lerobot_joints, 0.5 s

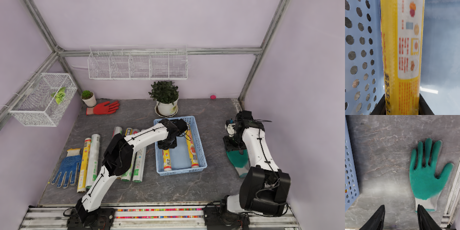R joints -13 82 66 -63 -3 -19, 280 -357 139, 20 1 -98, 10 -99 1, 46. L joints -50 137 117 -68 -17 -55, 347 -23 44, 24 16 -96, 12 -98 -13, 38. Camera -114 -61 879, 63 -1 -77, -1 -100 0
{"right_j1.pos": -12.8, "right_j2.pos": 82.3, "right_j3.pos": 66.4, "right_j4.pos": -63.0, "right_j5.pos": -3.0, "right_j6.pos": -18.8, "right_grip.pos": 50, "left_j1.pos": -49.9, "left_j2.pos": 136.8, "left_j3.pos": 117.5, "left_j4.pos": -67.6, "left_j5.pos": -17.0, "left_j6.pos": -55.1, "left_grip.pos": 41}

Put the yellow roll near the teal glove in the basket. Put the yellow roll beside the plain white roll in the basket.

{"right_j1.pos": -12.7, "right_j2.pos": 81.6, "right_j3.pos": 66.2, "right_j4.pos": -63.6, "right_j5.pos": -3.8, "right_j6.pos": -18.9, "right_grip.pos": 49, "left_j1.pos": -49.9, "left_j2.pos": 138.3, "left_j3.pos": 117.1, "left_j4.pos": -68.4, "left_j5.pos": -17.6, "left_j6.pos": -55.0, "left_grip.pos": 0}
